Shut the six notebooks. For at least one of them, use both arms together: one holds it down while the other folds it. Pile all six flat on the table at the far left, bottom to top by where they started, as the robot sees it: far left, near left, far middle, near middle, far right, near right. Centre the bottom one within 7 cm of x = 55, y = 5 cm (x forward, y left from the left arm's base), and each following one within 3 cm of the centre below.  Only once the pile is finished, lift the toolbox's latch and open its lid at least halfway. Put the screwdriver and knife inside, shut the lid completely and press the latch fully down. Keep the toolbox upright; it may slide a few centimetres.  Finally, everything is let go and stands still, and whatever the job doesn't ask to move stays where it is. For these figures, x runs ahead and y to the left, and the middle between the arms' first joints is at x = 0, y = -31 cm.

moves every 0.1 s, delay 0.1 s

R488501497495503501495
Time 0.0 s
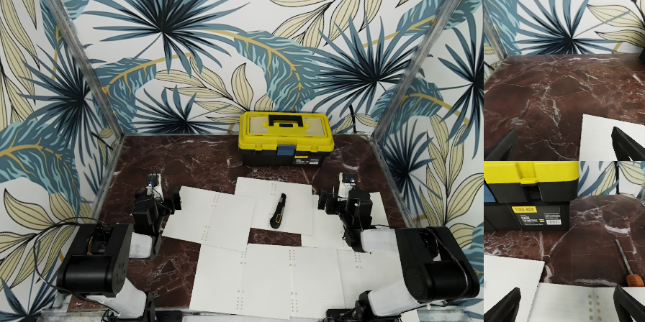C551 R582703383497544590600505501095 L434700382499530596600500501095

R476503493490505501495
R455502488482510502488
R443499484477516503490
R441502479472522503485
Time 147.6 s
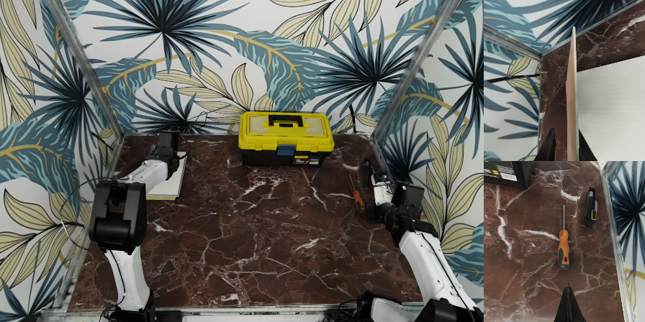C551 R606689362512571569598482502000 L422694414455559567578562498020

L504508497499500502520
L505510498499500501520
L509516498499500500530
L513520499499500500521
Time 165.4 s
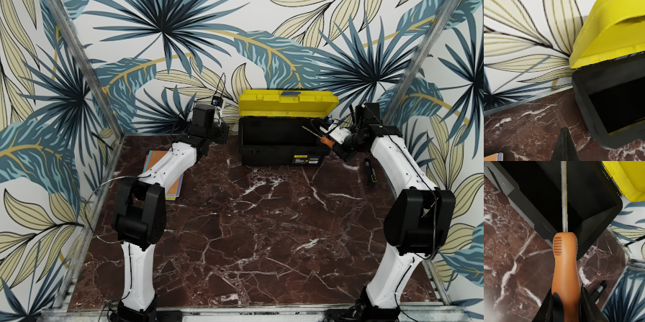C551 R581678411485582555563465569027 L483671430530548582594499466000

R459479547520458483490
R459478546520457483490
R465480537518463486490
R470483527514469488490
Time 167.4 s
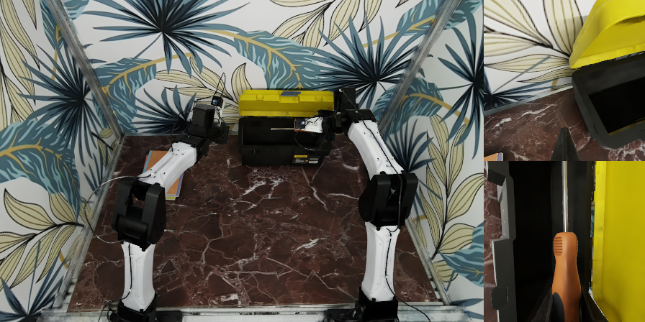C551 R564676431467574559502438578027 L483671430530548582594499466000

R501498500
hold
R501503500
R501503500
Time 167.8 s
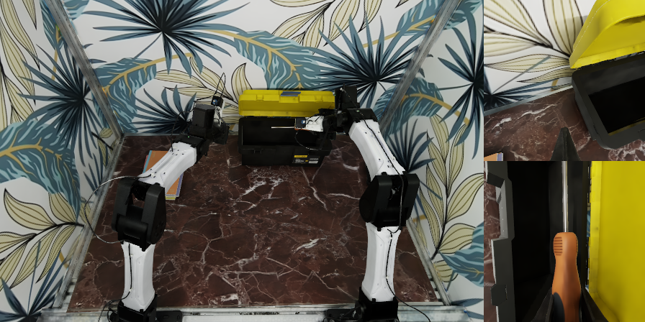C551 R564674431467573560502437578027 L483671430530548582594499466000

R501503500
R501503500
R501503500
R501503500
R501502500
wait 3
R500507507
R501514513
R501527525
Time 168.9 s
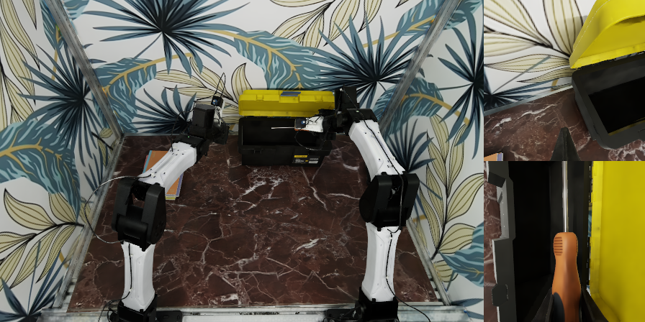C551 R564674431467573560502437578027 L483671430530548582594499466000

R501541536
R501556540
R501563536496500499490
R501561528497500499490
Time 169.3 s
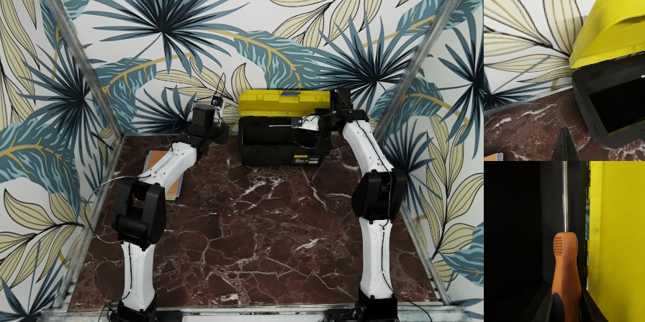C551 R563682441467572561502435576027 L483671430530548582594499466000

R502554523
R503550516
R503549517
R504549513498500500490
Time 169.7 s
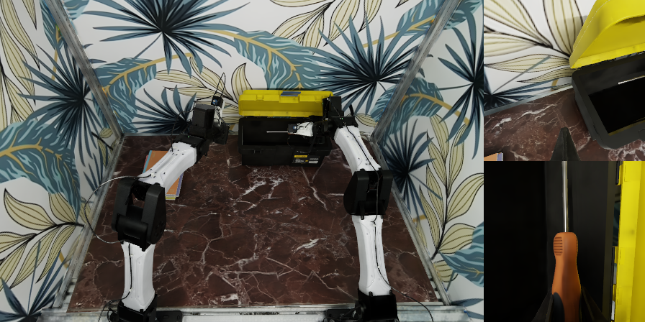C551 R562695446467573560502437578027 L483671430530548582594499466000

R504557507495500499490
R504562501491500499490
R505560497490500499490
R505544498492500499514
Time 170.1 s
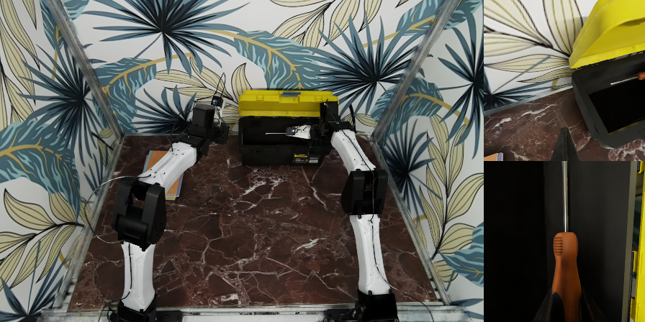C551 R562702450467571561502435576027 L483671430530548582594499466000

R505533497494500499513
R505527498495500499512
R505524498495500499500
R505524498495500499500
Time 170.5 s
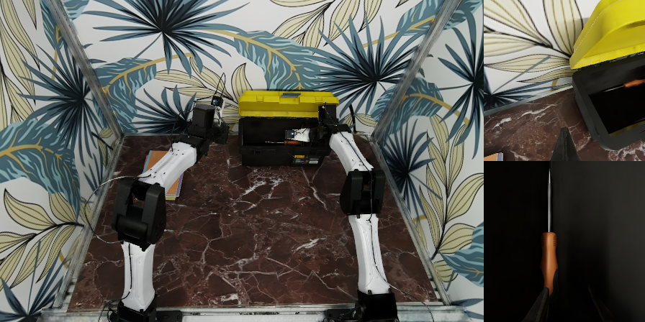C551 R562706450467573560502437577039 L483671430530548582594499466000

R504524498495500499500
R504517495496500499500
R503505495498500499500
R501481494
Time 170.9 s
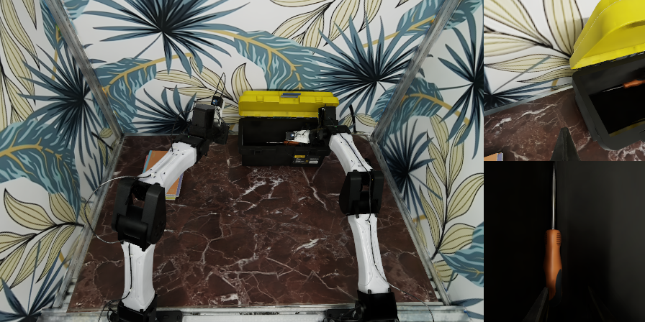C551 R563709450467574559502438578039 L483671430530548582594499466000

R500457495
R500437489503500500500
R500422483504500500500
R499418468
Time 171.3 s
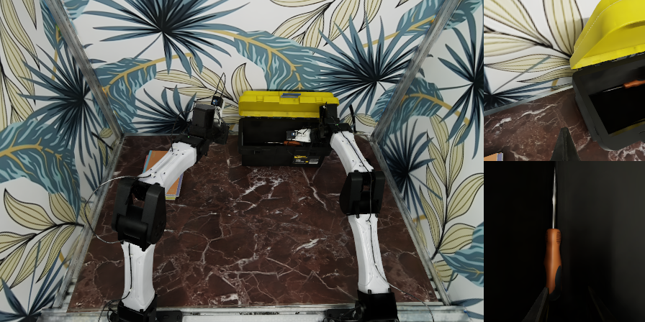C551 R563705448467575558501439580039 L483671430530548582594499466000

R499415456
R501419446503502501500
R504427442503504502500
R523454444500516507506
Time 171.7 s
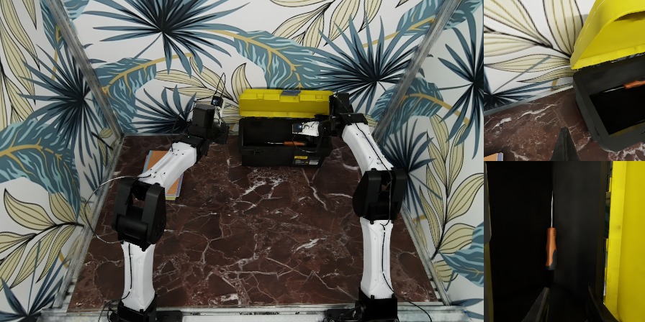C551 R565684434467575557502440580039 L483671430530548582594499466000

R541474451498528511506
R556488462496538514508
R566491473495543515505
R566489482496545516507
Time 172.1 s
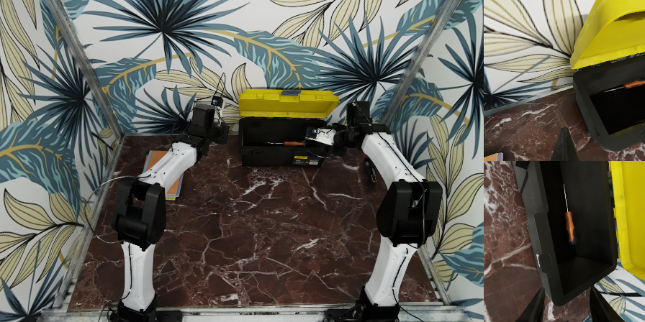C551 R576680416474578557526449582048 L483671430530548582594499466000

R563488483496545516505
R560490485496545517505
R558492486495545517500
R557499488494546517500
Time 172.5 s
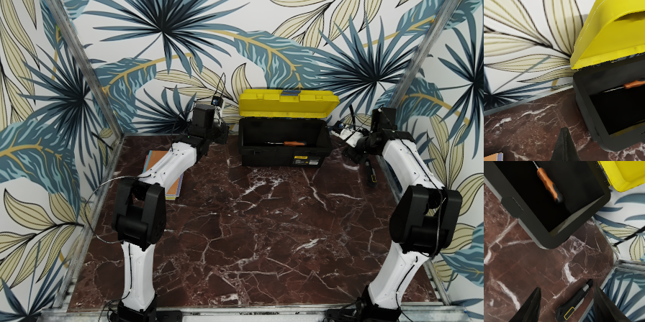C551 R597681412488579559566462565055 L483671430530548582594499466000

R554505490492546517500
R552520495491545517500
R551536499490545517500
R549557500489545518500
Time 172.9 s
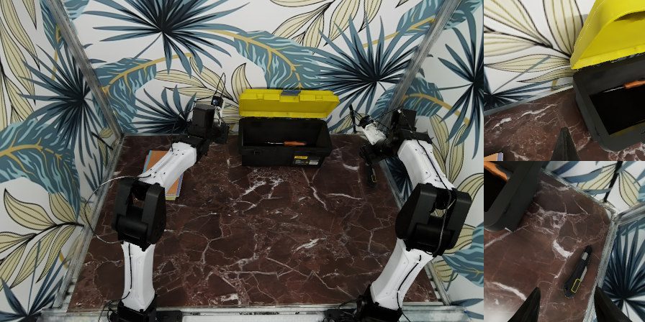C551 R614684410499583556592479532056 L483671430530548582594499466000

R548567500489545517500
R539555504492538513500
R532539509496532509500
R521513511501521504500
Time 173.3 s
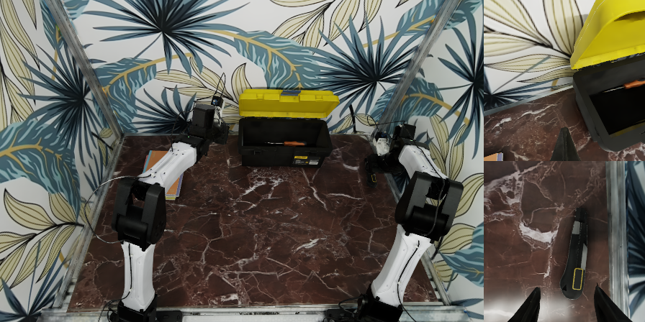C551 R627705408503591542600497498056 L483671430530548582594499466000

R512497510503513501500
R508491507504508499500
R506491506503505498500
R506493505502504497500
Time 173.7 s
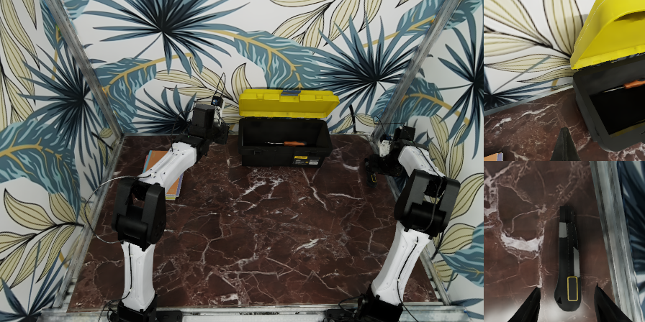C551 R630710410505592540599502483056 L483671430530548582594499466000

R506493504502503497500
R505494504502503497500
R503495503
R501496502
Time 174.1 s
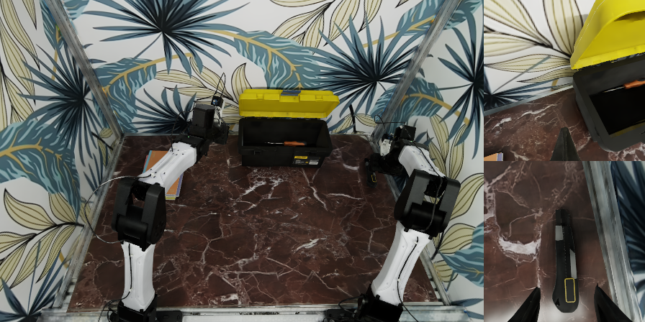C551 R631710410507591541598501480056 L483671430530548582594499466000

R500497502
R500497501
R500497501
R499497500
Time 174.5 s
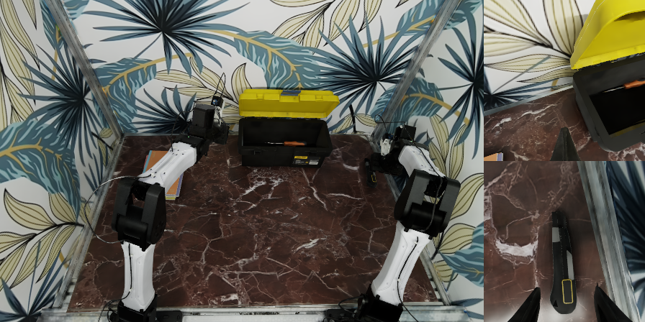C551 R632709411508591541598500479056 L483671430530548582594499466000

R499497500
R499498500
R500498500
R500498500
R500498500
R499498500
R499498500
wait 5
R500506505500498500500
R499515509500496500500
R499522514500495500500
R498532517500494501500
R497544515498495502500
R496552512496496502500
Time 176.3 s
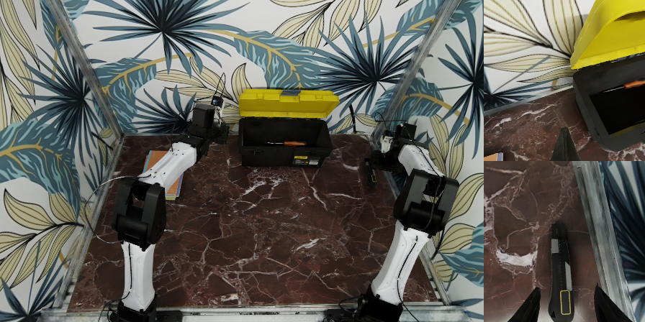C551 R633709414510589544598499481056 L483671430530548582594499466000

R496546509496497502500
R496538509498497501500
R495527507499497501500
R495521506499497501500
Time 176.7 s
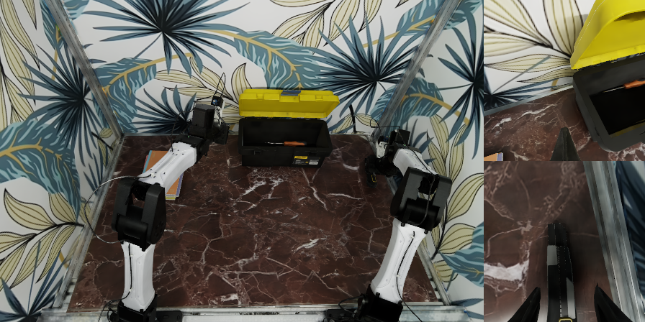C551 R634719417508590543598500482056 L483671430530548582594499466000

R494522503498497502460
R493523502497497502460
R493523501496497502464
R493523500496497502484
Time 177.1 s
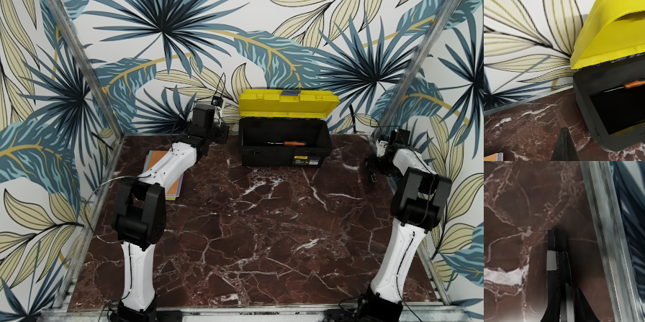C551 R634718418509589545598500482010 L483671430530548582594499466000

R493521498496498502500
R492520495495498502500
R492520494495498502500
R492520493495499502500
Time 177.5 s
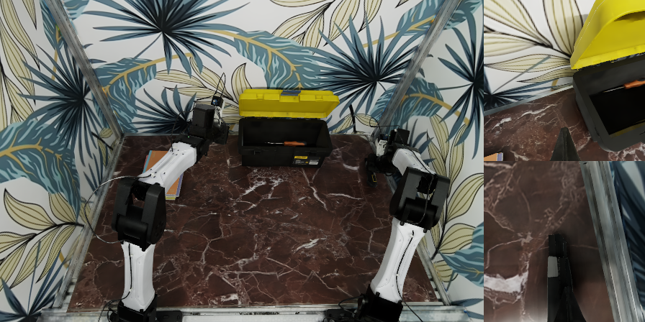C551 R635719420509588546599499483000 L483671430530548582594499466000

R491506491495499503500
R491492489494499503500
R486467485494499503500
R482441484495499502500
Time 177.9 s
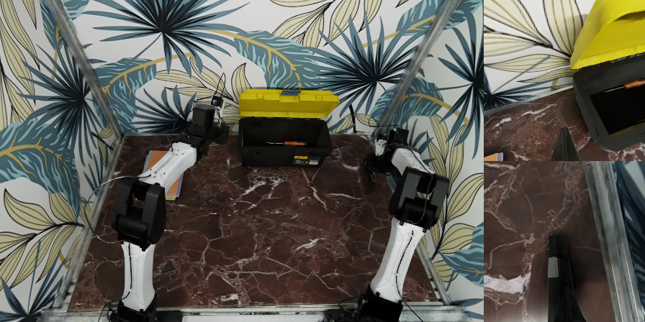C551 R633719420508589545599500484000 L483671430530548582594499466000

R473420483499494499500
R468400484505489495500
R459391483511481491500
R453395482514475488500
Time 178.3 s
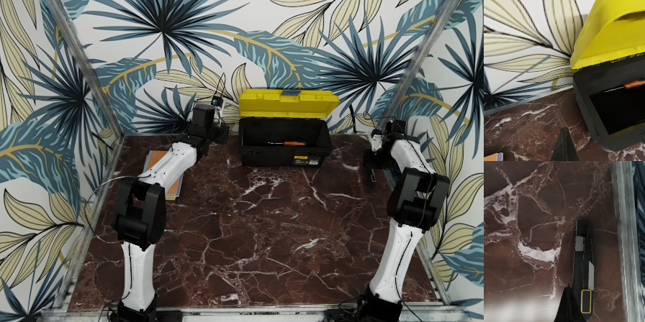C551 R625710416503592538599501490000 L483671430530548582594499466000

R446413479513469487500
R443430479512465485500
R441448483512462484500
R441458487513461484500
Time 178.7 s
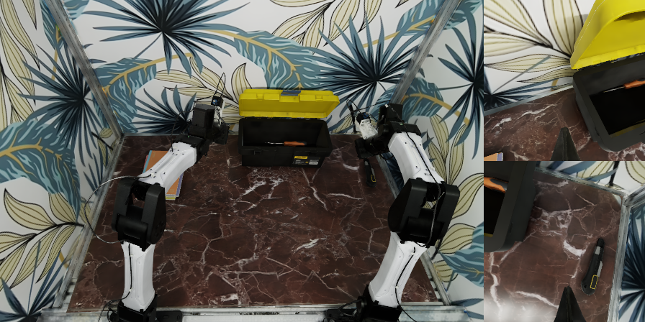C551 R604683411498586550596487525000 L483671430530548582594499466000

R443465500516460484500
R445468511518460484500
R446470524520459485500
R447471532520459485500
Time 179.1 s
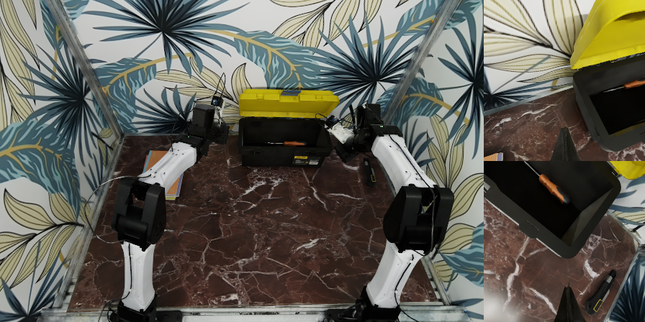C551 R584680410487584553575473561000 L483671430530548582594499466000

R448475544520459485500
R448479552519459485500
R458481545517465488500
R467482534513471490500
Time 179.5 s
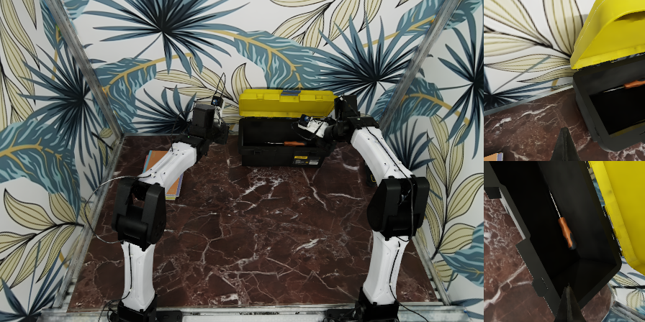C551 R565679425475578558539454580000 L483671430530548582594499466000

R484482514508482493500
R495481504506490496500
R501483495503496499500
R503482496503498500500
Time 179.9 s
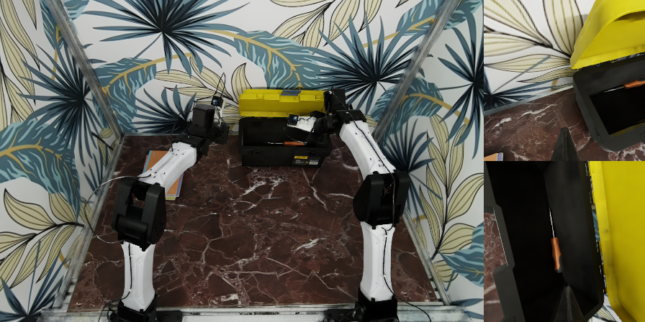C551 R559679432469576557520446582000 L483671430530548582594499466000

R503482497503499501500
R503482497503500501500
R503482498503501501500
R504482498503501501500
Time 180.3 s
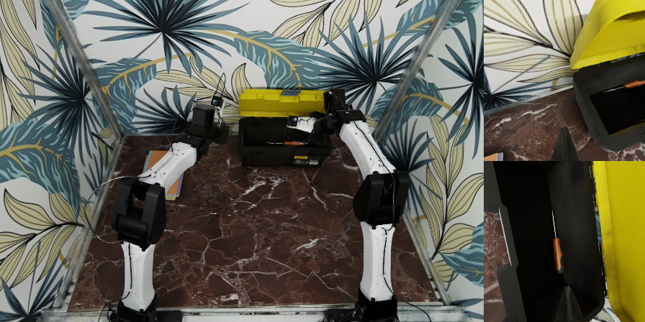C551 R558679431468576556518446583000 L483671430530548582594499466000

R504482498503501501500
R503483499503501501500
R501487499
R501493500
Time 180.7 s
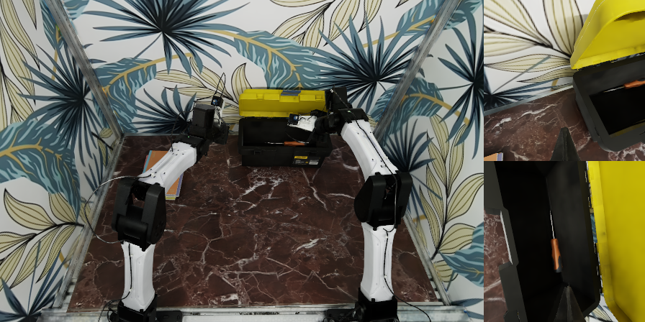C551 R558675430467575558518445582000 L483671430530548582594499466000

hold
R500502501
R500503501
R500502501
R501503501
R500502501
R500502501
R500502501
R500502501
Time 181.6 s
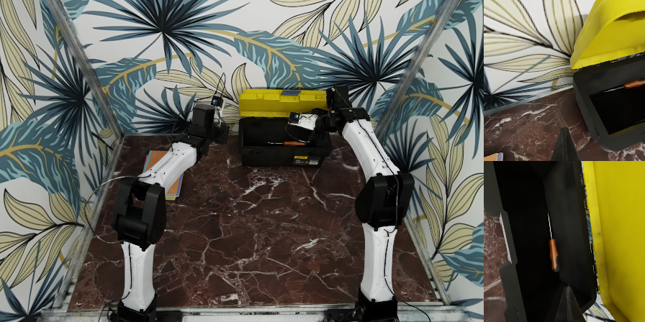C551 R558674430467574559518444581000 L483671430530548582594499466000

R500502501
R500502501
R500502501
R500502501
R500503501
R500503501
R501504501
R501504501
R500505500
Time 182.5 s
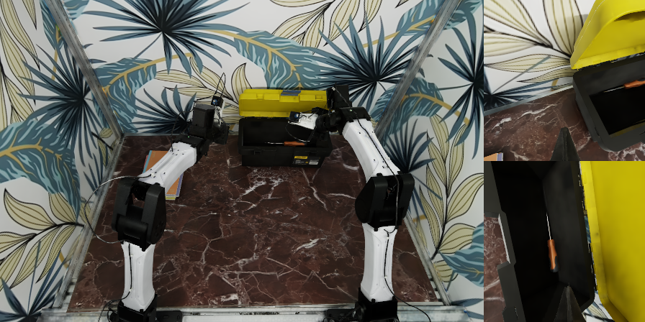C551 R558673430467574559518444581000 L483671430530548582594499466000

R500505500
R510505493498505501514
R520505485497509503509
R540504471494519507521
R556488464497527509514
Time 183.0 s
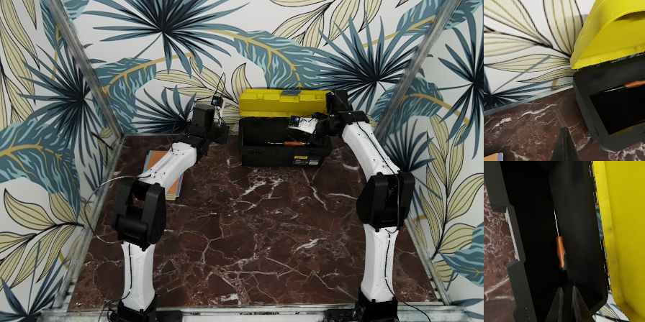C551 R560680427469578555523450584014 L483671430530548582594499466000

R566474465500534511524
R568472468501537512516
R565481473499538512519
R563494474496538513512
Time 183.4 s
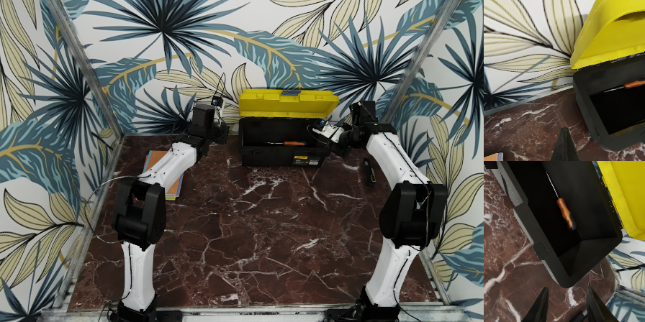C551 R578679416478579557549459577040 L483671430530548582594499466000

R561502479494538513511
R560504483493538513505
R558508489493538513500
R556517492492538514500
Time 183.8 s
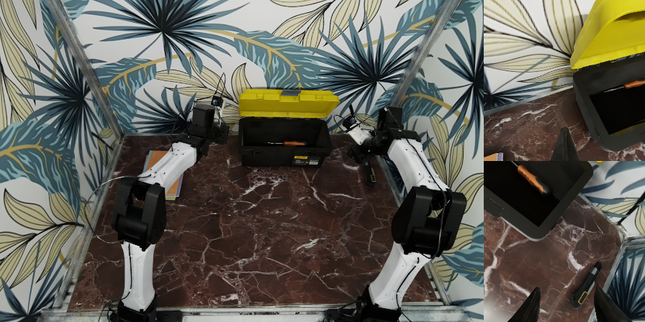C551 R601680409491582557583474550056 L483671430530548582594499466000

R553533499491538514500
R551549503490537514500
R546560506489535513500
R543560510491534511500
